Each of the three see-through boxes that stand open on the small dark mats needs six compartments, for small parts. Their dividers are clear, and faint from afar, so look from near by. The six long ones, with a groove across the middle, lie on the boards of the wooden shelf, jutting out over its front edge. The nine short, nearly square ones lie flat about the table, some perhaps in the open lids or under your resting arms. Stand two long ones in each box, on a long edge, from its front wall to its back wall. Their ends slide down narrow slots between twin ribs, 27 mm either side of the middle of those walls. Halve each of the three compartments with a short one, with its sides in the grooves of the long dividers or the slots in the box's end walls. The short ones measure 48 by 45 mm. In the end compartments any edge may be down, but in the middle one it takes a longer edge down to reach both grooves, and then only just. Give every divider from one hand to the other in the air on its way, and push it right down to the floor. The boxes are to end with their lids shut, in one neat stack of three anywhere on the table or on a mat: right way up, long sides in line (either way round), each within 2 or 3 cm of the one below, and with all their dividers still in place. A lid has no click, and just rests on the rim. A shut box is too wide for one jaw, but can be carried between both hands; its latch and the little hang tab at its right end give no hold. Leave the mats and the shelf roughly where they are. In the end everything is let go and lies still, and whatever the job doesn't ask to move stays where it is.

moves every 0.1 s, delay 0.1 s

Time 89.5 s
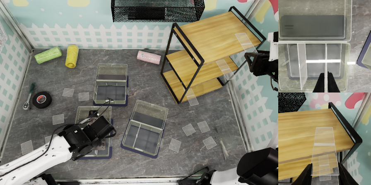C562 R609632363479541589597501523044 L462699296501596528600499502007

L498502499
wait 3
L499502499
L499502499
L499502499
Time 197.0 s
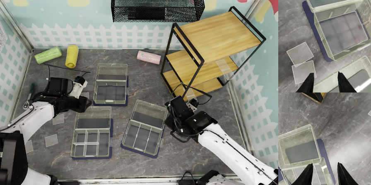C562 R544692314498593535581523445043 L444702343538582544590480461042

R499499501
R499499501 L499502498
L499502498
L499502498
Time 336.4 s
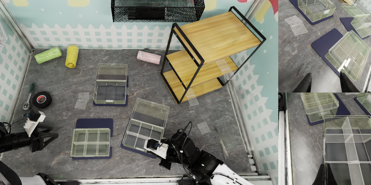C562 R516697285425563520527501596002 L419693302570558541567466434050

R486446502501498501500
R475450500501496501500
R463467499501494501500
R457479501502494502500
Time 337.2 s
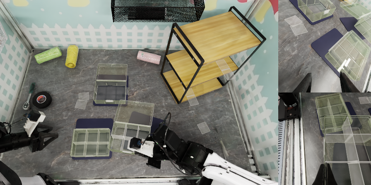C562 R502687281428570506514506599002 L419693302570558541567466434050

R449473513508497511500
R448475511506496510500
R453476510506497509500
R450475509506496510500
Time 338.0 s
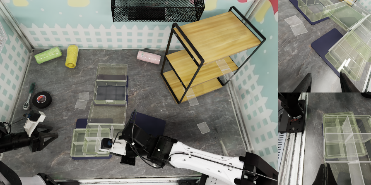C562 R479688281427568499502504600002 L419693302570558541567466434050

R463478506504497508500
R465482505504496508500
R468485503504496508500
R471485503504497508500
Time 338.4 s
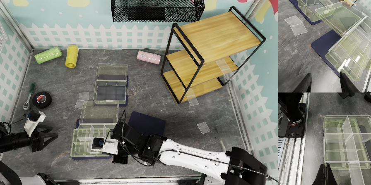C562 R471689282426567496499504600002 L419693302570558541567466434050

R476490502504497507500
R483494502503498507500
R485496503503499506500
R488498502503499505500
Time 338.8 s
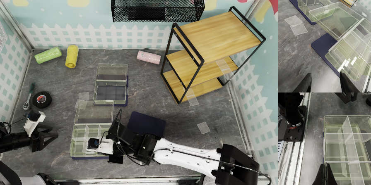C562 R468689282425566496497503600002 L419693302570558541567466434050

R490500501503499505500
R492500501502499504500
R493502500502499504500
R493504500502499503500
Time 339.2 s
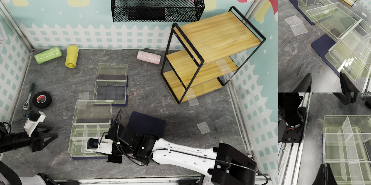C562 R466690282423564496496502600002 L419693302570558541567466434050

R494504500
R495504500
R496505499
R496505499
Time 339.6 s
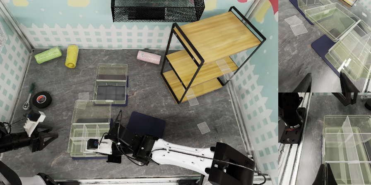C562 R466691282422563496496501600002 L419693302570558541567466434050

R497504499
R497504499
R497504499
R497504499
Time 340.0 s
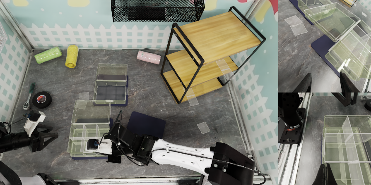C562 R465691282422562496496500600002 L419693302570558541567466434050

R497504499
R498504499
R498504499
R499504499
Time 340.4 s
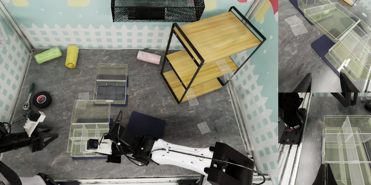C562 R465691282421561496495500600002 L419693302570558541567466434050

R501504499
R502505500
R502505500
R502504500
R502504500 L505496509493498495500
R502505500 L510492518487496491500
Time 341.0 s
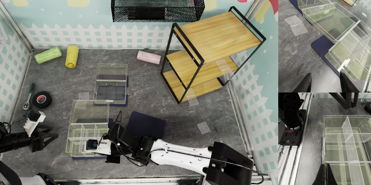C562 R464691282421561496495499600002 L419693302570558541567465435050

R502504500 L514489526482495487500
R502504500 L513487531480493485500
R502504500 L513486533479491483500
R502504500 L514485533478490482500
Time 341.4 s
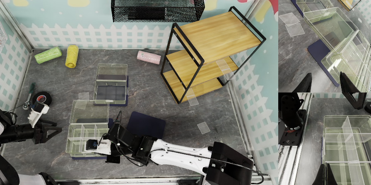C562 R464691282421561496495499600002 L423691308575558533565449443050

R502504499 L516484533478490481500
R502504499 L517483532477490481500
R502504499 L518484532477490480500
R502504499 L519485532477490480500
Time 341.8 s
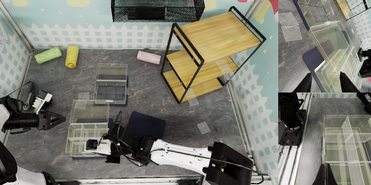C562 R464691282421561496495499600002 L427688317580553527560430461050

R502503499 L515497524483492484500
R502503499 L512506516488494488500
R502503499 L508513511494496492500
R502503499 L507515510497497494500
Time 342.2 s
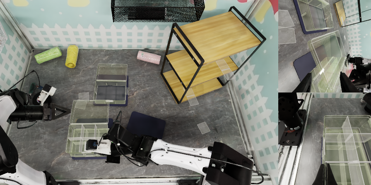C562 R464691282421561496495499600002 L431688322585548524553418478050

R502503499 L506515508499498495500
R502503499 L506512508500499496500
R502503499 L505511508501499496500
R502503499 L505510508501500496500
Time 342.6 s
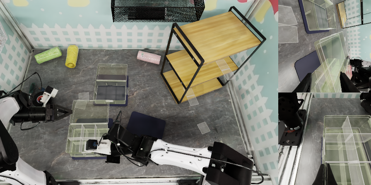C562 R464691282421561496495499600002 L432692323585547525552416482050

R502503499 L505511507500500496500
R502503499 L505510507500500496500
R502503499 L505507505501500496500
R502503499 L505504505501500496500
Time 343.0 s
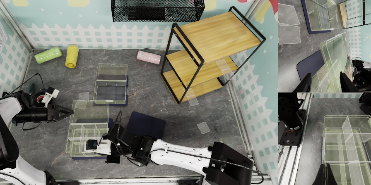C562 R464691282421561496495499600002 L432694324585547525551416483050

R502503499 L505502505501500496500
R502502499 L505501505501500497500
R501502500 L505502504501500497500
L504501504501501497500
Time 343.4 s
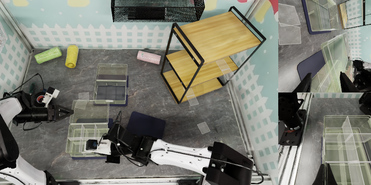C562 R464691282421561496495499600002 L432695324585546525551416483050

L503501503501501497500
L502501503
L501498503
L500497502
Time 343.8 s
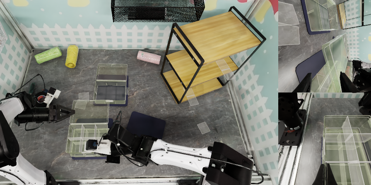C562 R464691282421561496495499600002 L433696324586544524549414483050

L499498502
L499499502
L499499502
hold
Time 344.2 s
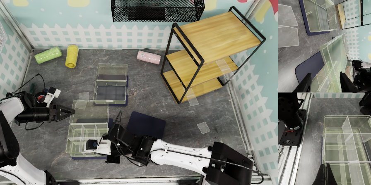C562 R464691282421561496495499600002 L433695325587544525548414482050

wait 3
R500500500 L502498500
L505495501
L510495501
L514496501
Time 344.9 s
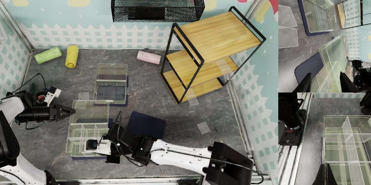C562 R464691282421561496495499600002 L434695325587544524548414481050

L517496501
L518496499
L515496500
L510496501
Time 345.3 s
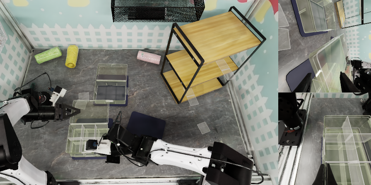C562 R464691282421561496495499600002 L440695325587544523548415481050

L505491503508499502500
L502485503516502504500
L502480503522504506500
L502479502526506508500
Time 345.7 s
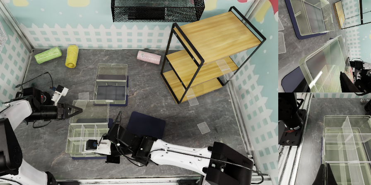C562 R464691282421561496495499600002 L441693326586544525550417475050

L502480499527507509500
L502481497528507510500
L502482495528507511500
L502483494528507512500
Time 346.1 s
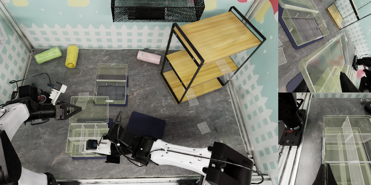C562 R464691282421561497495499600002 L442686327584544531554430453050

L502484492528508513500
L501486491527508514500
L500488490527507515500
L500489488527507515500
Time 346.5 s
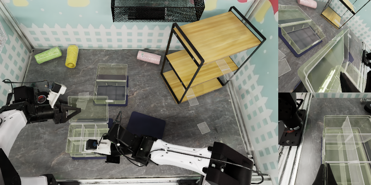C562 R464691282421561497496500600002 L442680324582544536556450434050

L500491487527507516500
L499492486526507516500
L498495485526507517500
L498496485526507517500
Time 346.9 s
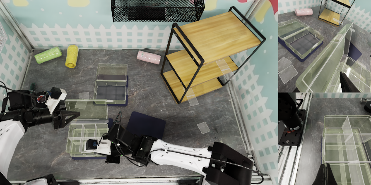C562 R464691282421561497496500600002 L443676320580544541555475420050

L497499483525507517500
L497501483525507517500
L496504483523506517500
L495506485520505516500
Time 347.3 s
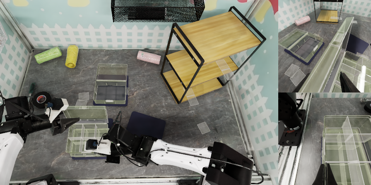C562 R464691282421561497496500600002 L444673315577544545549504413050

L494507488516503514500
L494507493511501511500
L494508493509500510500
L494508493509500510500
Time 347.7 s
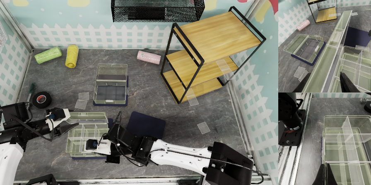C562 R464691282421561497496500600002 L444673311575545549543523413050

L494509491509501510500
L494509491510501510500
L494509493507500508500
L495509496504499506500
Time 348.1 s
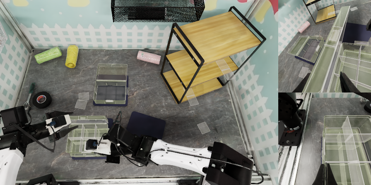C562 R464691282421561497496500600002 L444674308574545551538535414050

L495508498502498505500
L495508499501497504500
L495507499500497503500
L495507500500497503500
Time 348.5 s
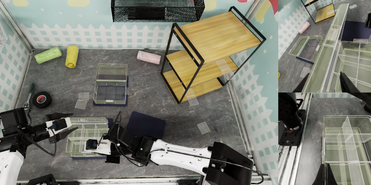C562 R464691282421561497496500600002 L444674308573545551536538415050

L496505501500497503500
L497503501
L498501502
L499499502
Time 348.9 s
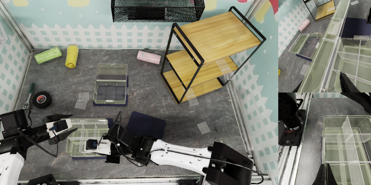C562 R464691282421561497496500600002 L443676307571548552537539415050

hold
hold
hold
hold
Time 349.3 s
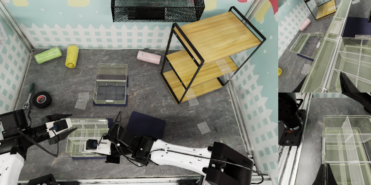C562 R464691282421561497496500600002 L442676308570548553537539416050

R500500500500500500527
R500500500500500500527
R500499501500500500519
R501499505
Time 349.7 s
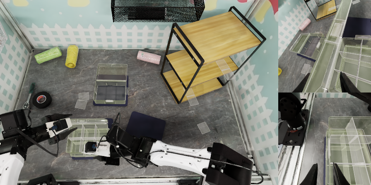C562 R464691280421561494493500600027 L442676308570548553537539416050

R501486505
R501474505
R501457499
R500441493
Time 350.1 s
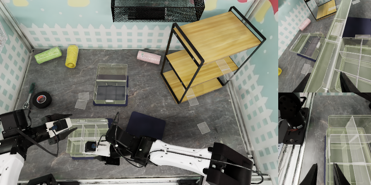C562 R465692280424564494494502600027 L442676308570548553537539416050

R497441493502501506500
R490443497504500511500
R486450500504500514500
R484454502504500514500
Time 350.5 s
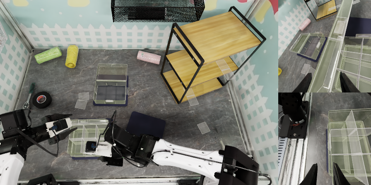C562 R469689279430571494496504600027 L442676308570548553537539416050

R483454502504500515500
R483454502504500515500
R483456502505499515500
R485464503504499513500
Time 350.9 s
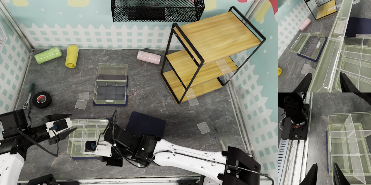C562 R468685279428569495496503600027 L442676308570548553537539416050

R488477503503499509500
R492490501501499505500
R496498500
R498500499
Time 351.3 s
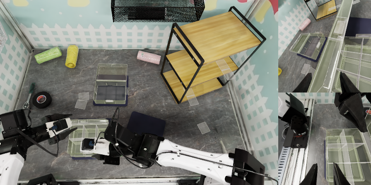C562 R465677279422563497496500600027 L442676308570548553537539416050

R499501499
R500502499
R500503500
R500503500
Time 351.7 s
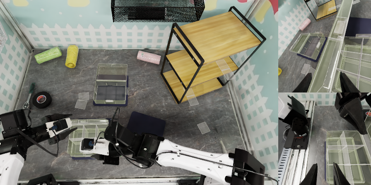C562 R464676279421562496495500600027 L442676308570548553537539416050

R500503500
R500503500
R500503500
R500503500
R500503500
R515501499
R530498497
R543497495
R551498498501500498500
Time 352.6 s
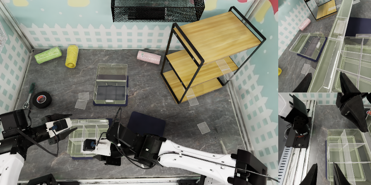C562 R468676278421562496495501600027 L442676308570548553537539416050

R552501503501500497500
R552507506501499495500
R545514515500498493500
R536516523500497492500
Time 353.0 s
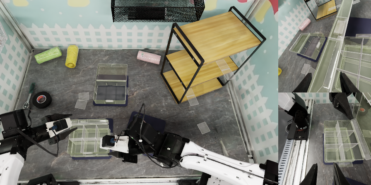C562 R483673283421561499499499600027 L442676308570548553537539416050

R530518529500497491500
R521515518500496493500
R516510519500495494500 L496503495500498502500
R515508524501495494500 L493507491501495504500
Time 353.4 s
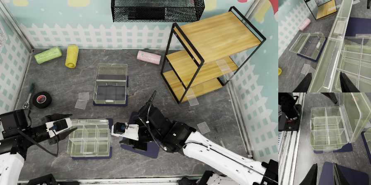C562 R490677293425566500500500600027 L442676308570548553537539416050

R516509532500496494500 L489510487501493506500
R514508523500497495500 L490511489500493506500
R515509520500496495500 L488514489498492507500
R515509522500496494500 L486516489497491508500
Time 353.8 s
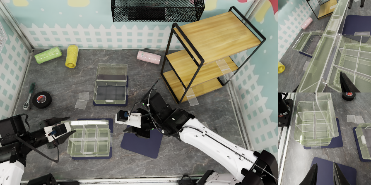C562 R493679304428569502501499600027 L441676305567548557540543419050

R516510531500496494500 L483518486497489510500
R515509524499497495500 L486515489497491508500
R510510521499497495500 L486514490497492507500
R506510523498496494500 L485513492496493506500
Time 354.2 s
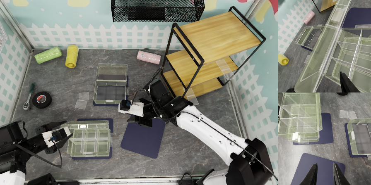C562 R496680315431572503502497600027 L438677301559551563543546422050

R503511532498497494500 L483514491496493506500
R505510523498498495500 L488512492497495505500
R500511519498498495500 L489509494498497505500
R492510518497498495500 L489508496498499504500
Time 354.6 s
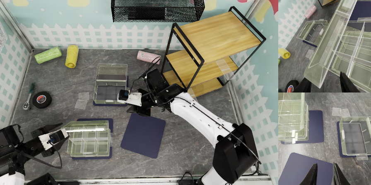C562 R495682326433575503501497600027 L435679300554553565545547424050

R485510525498498495500 L488507497498499503500
R489511518498499495500 L490505498
R493512512497499494500 L493500498
R494511509497499494500 L495496499
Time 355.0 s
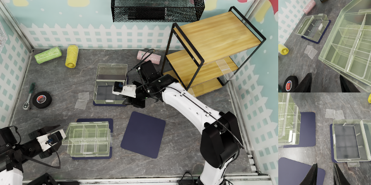C562 R489683335434575503501497600027 L431682299552556564546545423050

R493510510498499495500 L495496500
R495511507498499495500 L496496500
R498512503497499495500 L496497500
R499511502497499495500 L497496500
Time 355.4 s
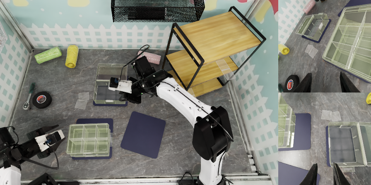C562 R485684341435576503501496600027 L430682299552556564545546423050

R500510501497499495500 L497496499
R500510501497499495500 L497496499
R500510500497499495500 L497497500
R500510500497499495500 L498497500
